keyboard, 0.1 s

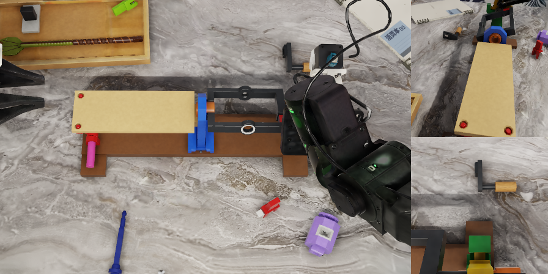R 168 700 318, 1 71 71, 100 0 -1, 31. L -218 669 327, 96 26 12, 13 -1 -99, 28. Camera 834, 2 93 36, 100 -3 0

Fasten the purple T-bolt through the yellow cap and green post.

-
